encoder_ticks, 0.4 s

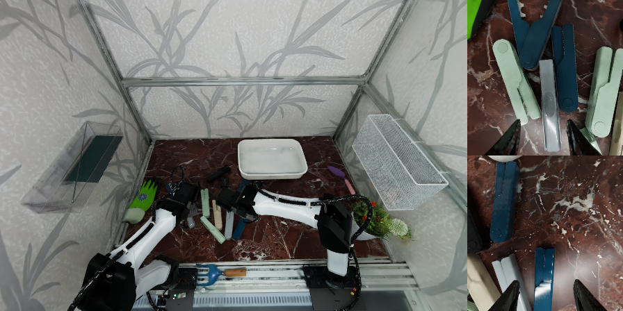R joints 63 111 88 -61 25 87, 237 2 101, 41 -12 -90, -40 -91 -6, 53. L joints -19 64 38 -41 -19 -37, 243 276 86, 44 19 -88, 37 -93 -2, 47. Camera -121 61 882, 64 0 -77, -1 -100 -1
2766,3310,3044,1351,2338,3033,53,1830,2776,2477,1578,1836,1626,47

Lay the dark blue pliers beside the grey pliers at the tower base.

2783,3369,3094,1292,2294,3093,52,1812,2780,2476,1545,1850,1582,47
